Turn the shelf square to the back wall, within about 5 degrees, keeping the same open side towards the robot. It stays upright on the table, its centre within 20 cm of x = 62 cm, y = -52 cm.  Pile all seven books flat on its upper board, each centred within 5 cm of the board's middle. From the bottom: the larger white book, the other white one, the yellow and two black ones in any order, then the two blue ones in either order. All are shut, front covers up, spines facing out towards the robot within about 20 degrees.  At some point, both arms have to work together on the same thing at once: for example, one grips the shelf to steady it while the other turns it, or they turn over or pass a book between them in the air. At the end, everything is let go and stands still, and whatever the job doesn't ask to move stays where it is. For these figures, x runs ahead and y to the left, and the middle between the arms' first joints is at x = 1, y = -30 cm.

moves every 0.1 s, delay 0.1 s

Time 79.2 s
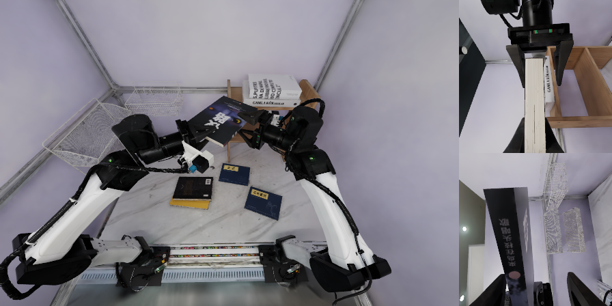C551 R507573345418506557504600495061 L488571331588503547496600500011

R497488498504499501500
R498489498504499501500
R498490498503499501500
R498490498503499501500
R498491498503499501500
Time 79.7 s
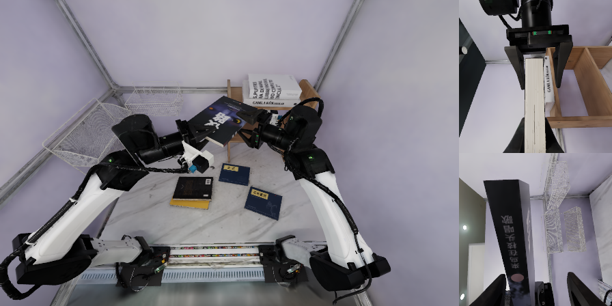C551 R507572344418505557504600496061 L488571331588503547496600500011

R498495500
R498499501
R499501501
hold
hold
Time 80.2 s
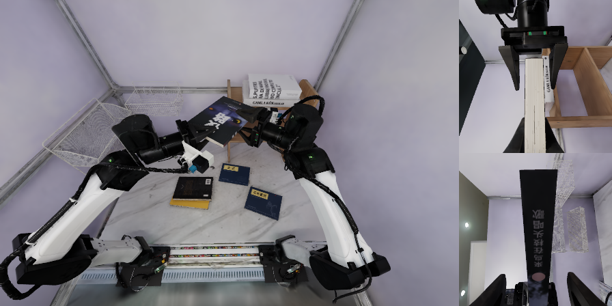C551 R506571344417503556503600499061 L488571331588504547496600500011

hold
R500500500500500500460
R500500500500500500460
R500500500500500500460
R500500500500500500479
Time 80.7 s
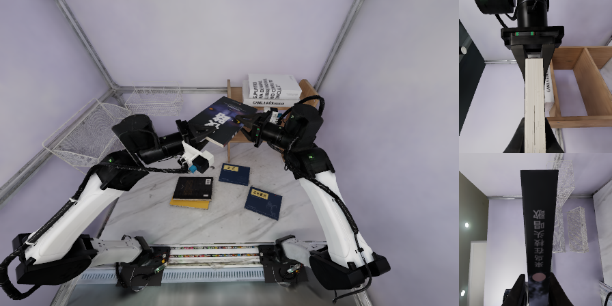C551 R506571344417503556503600498017 L488571331588504547496600500011

R500500500500500500490
R500501500499500500490
R500501500499500500490
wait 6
L500501500500500500540
L500501500500500500540
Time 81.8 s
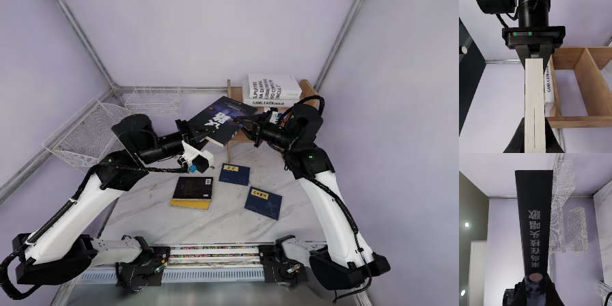C551 R506570344417503556503600498011 L488571331588503547496600500016

L500502500499500500540
R501494499 L501506500497500501540
R501491497504500501490 L502508501497500502537
R501490497505500501490 L502509502497500502517
R501490497505500501490 L502509501497500502500
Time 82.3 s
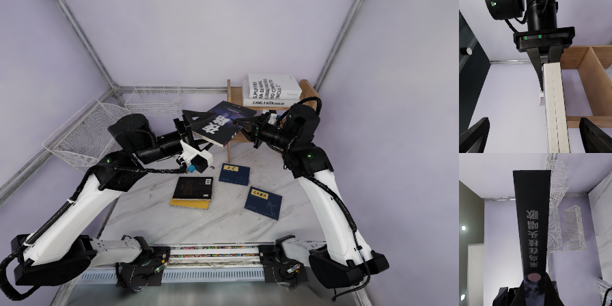C551 R506573345417507556504600494011 L487569330588501547498600503091

R501491497505500501490 L502509501497500502500
R501491497504500501490 L502508501497500501500
R501493497503500501490 L502507502497500501500
R503495499502502500490 L492511490494504502500
R504497501501503500490 L483516478491508503500
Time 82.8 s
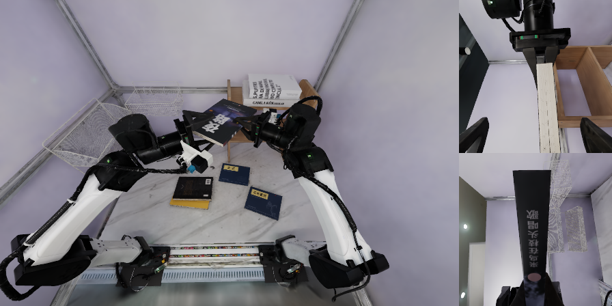C551 R506572345417505556503600496011 L487570330588502547497600502091

R514498509500511500490 L465523472482507500500
R524497517500519499490 L452525470475504497500
R549494528500534499490 L457547497457496493500
R571491535500546499490 L470569525442490492500
R587489536501553500490 L480593547431486492500
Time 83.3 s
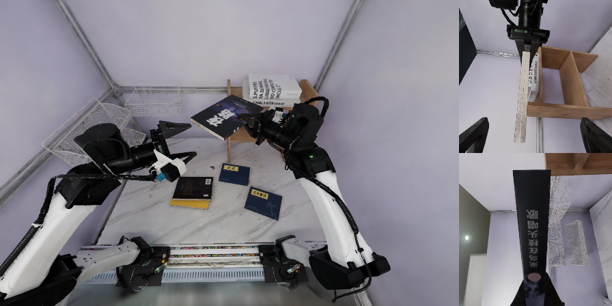C551 R515570352433504574503600497011 L469578325587512548503596471091

R591487532501554500490 L482605554427483492500
R586487527501552500490 L478606547427481490500
R583486524502550500490 L473597535431479488500
R568486527502541500490 L469583522436476485500
R556490533502534500490 L468580516437475483500
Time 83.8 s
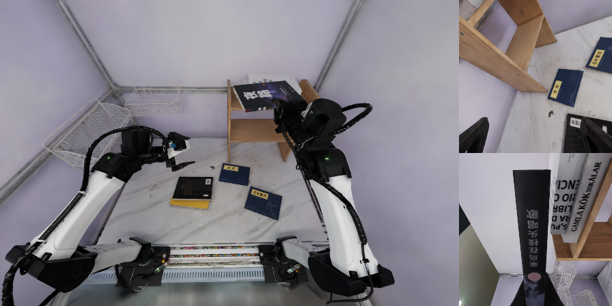C551 R542562360483498599502600502011 L459613345576544548527546415091

R531498549501518500490 L467579509437473482500
R512503560500505499490 L466578504437472481500
R502509568 L467573496439471480500
R497512570500497499490 L468569491440470479500
R496518556498497499490 L469563484440469478500
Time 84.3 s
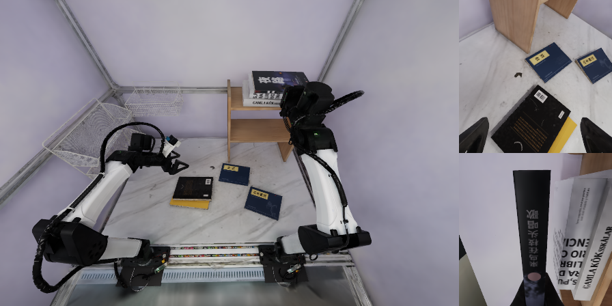C551 R552561380503498600502600502011 L443641350569561538563474427091

R499520542497498499490 L470559481441468477500
R501518522496499499490 L472554478444468477500
R502513510496500500490 L474551476447468477500
R502505504 L476548483460474480500
R502505504 L478547490471479484500
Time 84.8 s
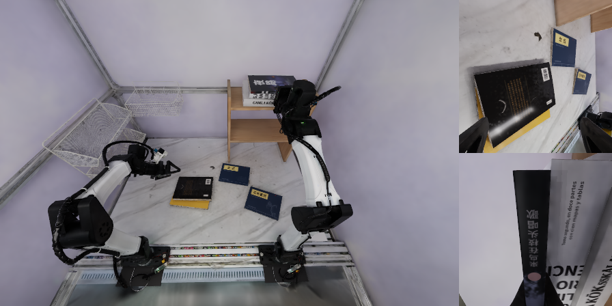C551 R551569393502503600503600497011 L426664346570566528569428498091

R502505504 L487548496486490490500
R502507505498500500490 L495549500498498495500
R502510506 L504543492497502496500
R502511506497500500490 L507536484493503495500
R502511506497500500490 L508522485493503495500
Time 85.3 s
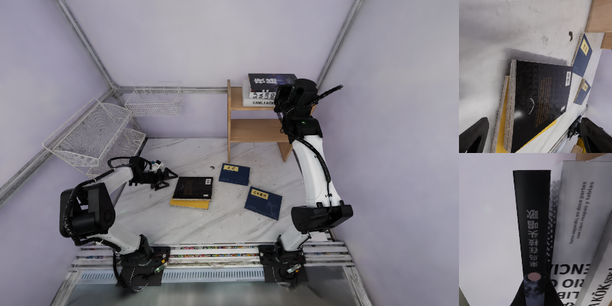C551 R551567392502502600503600498011 L422679345570566527565425515091

R502510506 L507513487495503495500
R501510506 L506508489496503496500
R500508504 L506507489497503496500
R499505501 L507507489496503496500
R499503500 L507507489496503496500
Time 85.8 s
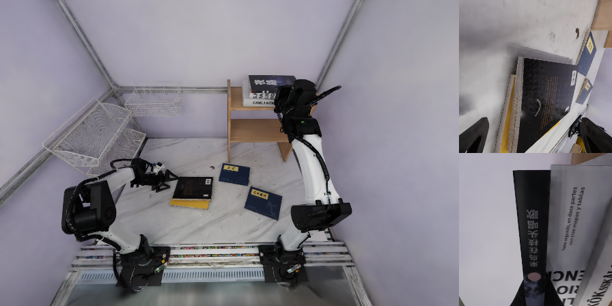C551 R552569394502503600503600497011 L422682344571566526564425516091

R499503500 L506506490496502496500
R499503500 L504504492497502497500
R499503500 L503501495498501498500
R499503500 L502500497
R499503500
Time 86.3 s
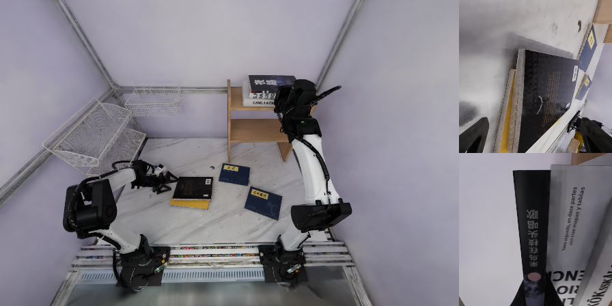C551 R552569394502503600503600497011 L423684342573564522563424516091

R499503500
R499503500
R499502500
R500503500
R500502500499500499540
R500501500499500499540
R500504500497500499531
R500510502495500499500
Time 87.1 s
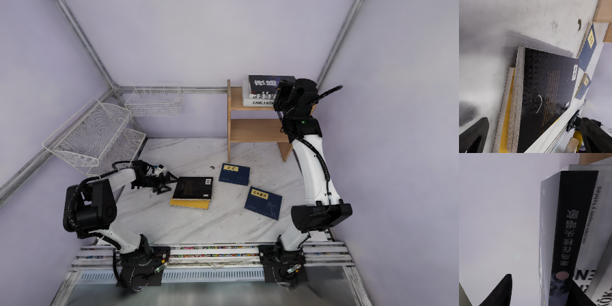C551 R552567394502500600502600500050 L424684342573564522562423516091

R500508502496500499500
R500506502497500499500
R501505502
R501506502
R500504502
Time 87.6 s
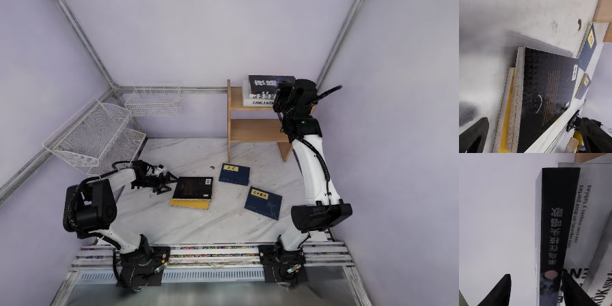C551 R552569394501503600503600497051 L424684342573564522562423516091

R500503502
R501501502
R501501502
hold
hold
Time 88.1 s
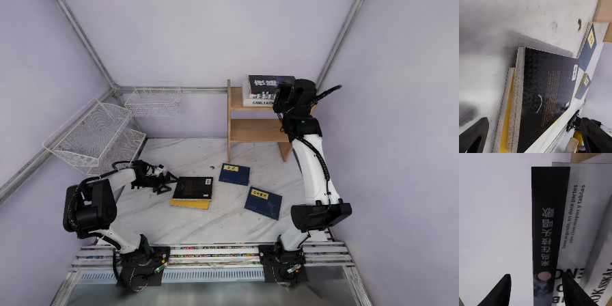C551 R552569394501504600503600496051 L424684342573564522562423516091

hold
hold
hold
R501498493501501500529 L500501503501499500500
R502498487501501500529 L500502505503499500500
R504496470502503498516 L501505505
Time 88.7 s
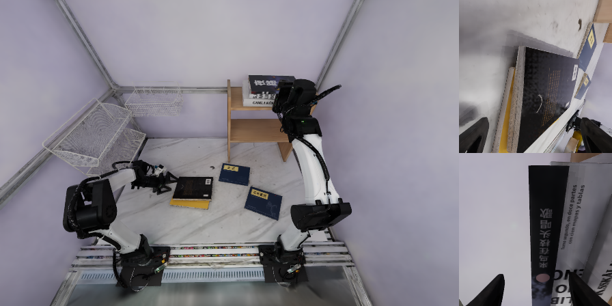C551 R552570394501505600503600495072 L424684341573564522562423517091

R506491453503504496500 L502507505502498500500
R511476440510510484500 L507506504
R515457436519516473500 L511504502500499499500
R511445442527525456500 L519500499501502497500
R508440449533532444500 L523496498502504496500
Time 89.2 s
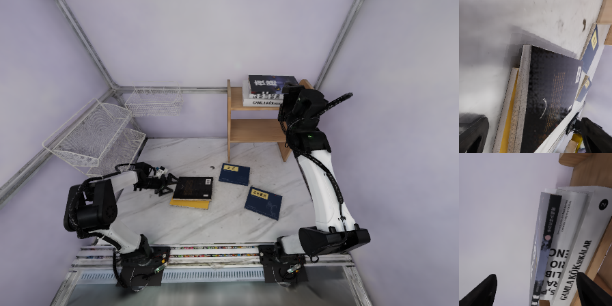C551 R554566378509496600521598502080 L426687341573564523561423519091

R499451459534534437500 L528494496504506495500
R494463463533535435500 L531493494504508494500
R486473468532533435500 L535493492503510493500
R481476469532531436500 L537492491502510492500
R480484478529526440500 L536493489502510492500
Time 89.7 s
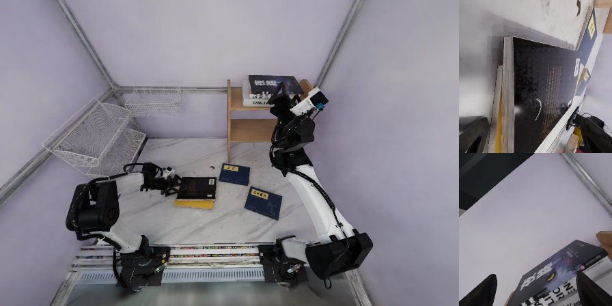C551 R550558369518452586586550510080 L435687339577561518560421512091

R478499492524523443500 L536494488501511491500
R485517512511515458500 L529493484500511492500
R493529526501508473500 L523494480499512492500
R499527541495501490500 L511489477498513489500
R503525552491497502500 L501485474498514486500
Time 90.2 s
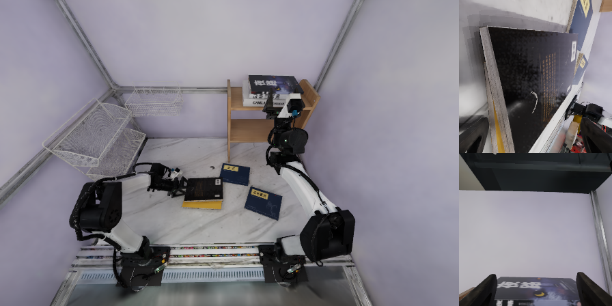C551 R545561372501433574600496495080 L444686335582557509557418504091

R502517553492496505500 L495478483497513482500
R502510547494496505500 L491472493496512480500
R502504535497497504500 L491469512497511478500
R502503530498498503500 L492468523496511476500
R502505519498498503500 L492477535498510479500
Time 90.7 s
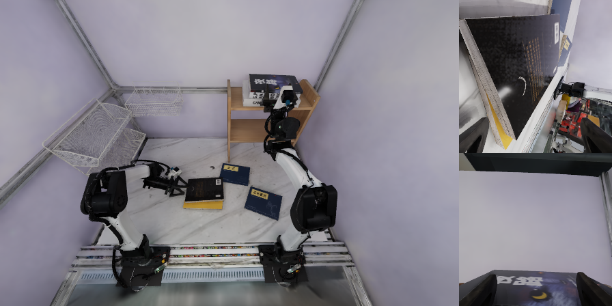C551 R546564390501435576600496495080 L441681335591541494541409500091

R502505511499499503500 L491486542499508482500
R503509489 L492495536500504489500
R503511473499500502500 L494502528501501495500
R496532463490500495500 L497502513
R488544457483500489500 L498501509499498499500
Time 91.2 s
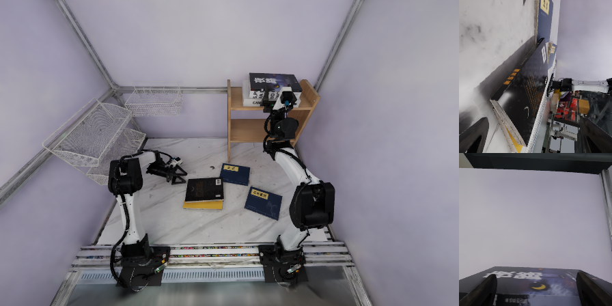C551 R546570389501438579600495495080 L437682352595529487529404494091

R470577472468496475500 L499501504
R452609493454491463500 L499501502
R440636501445484455500 L499501502
R437657498440480451500
R443658474442474454500
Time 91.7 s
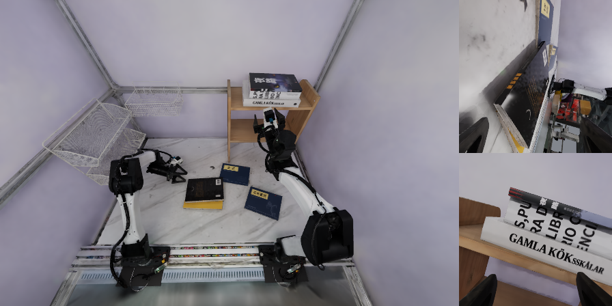C551 R534597382480478595592461510080 L437682353595530488529405494091

R450646451447470458500
R458631430450464463500
R463620418451460467500
R467606413450455474500
R469595413448452479500 L500498500
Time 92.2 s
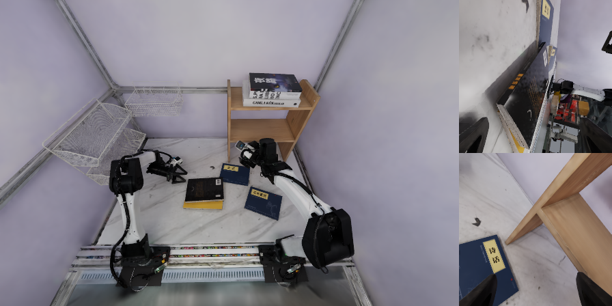C551 R517646366454552571549448570080 L437683353595529489528404495091

R472576420448453488500 L500497500
R475560419448455494500 L500498500
R477545440459465500500
R478535462470474503500
R483537487486488504500
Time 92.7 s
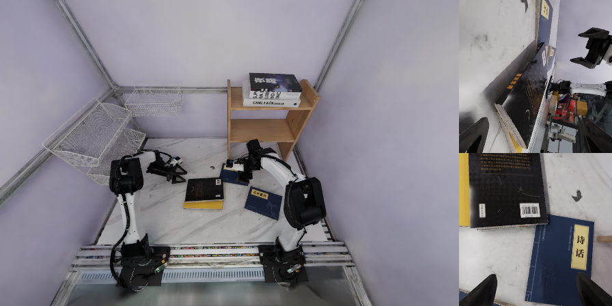C551 R507673349444582504495493600080 L437682353595528488528404496091

R488540505497498503500
R495539495495502501500
R499538482489502499500
R501529477487502498500
R501520478488502498500
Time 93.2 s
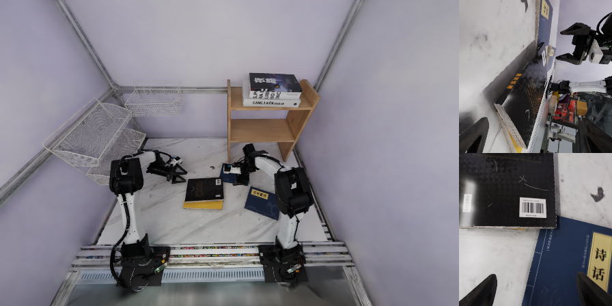C551 R506684351443582502492493599080 L437682353595528488528404497091

R500512480489502499500
R500510481490502499500
R500511480489502499500
R500511480489502499500
R500509482490502499500
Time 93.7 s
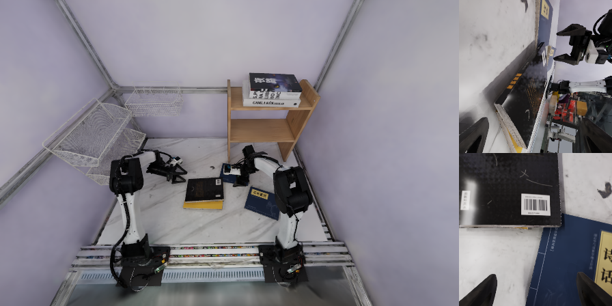C551 R506686350443582500493495600080 L437682353595528488528404497091

R500506486492501499500
R501503491495501500500
R500501495
R500500497
hold
